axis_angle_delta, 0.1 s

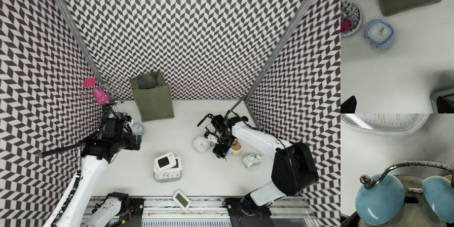R 256 -226 82, -7 -14 -99, 78 -63 3, 83. L 264 268 210, 55 -8 -83, -15 -99 0, 93. Camera -42 65 794, 63 1 -78, 0 -100 -1

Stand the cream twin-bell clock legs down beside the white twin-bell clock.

right position: -0.5 0.0 1.5; rotation: 0.39 -0.23 -0.89 0.4; gripper: 6.8
left position: 0.0 0.0 0.0; rotation: -0.15 -0.99 -0.06 0.1; gripper: 9.3
